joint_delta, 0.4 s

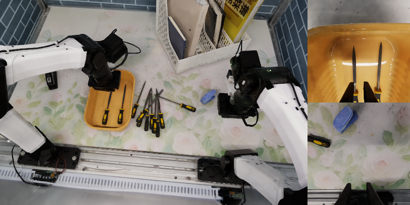R joints 9 61 48 -70 1 7, 170 -281 116, 11 0 -99, 3 -100 0, 25. L joints -36 96 64 -52 -3 -36, 256 130 63, 11 0 -99, 0 -100 0, 17. Camera -96 -63 710, 43 3 -90, 9 -100 0

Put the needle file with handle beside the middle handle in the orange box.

R500500500500500500501 L400542649377522526499
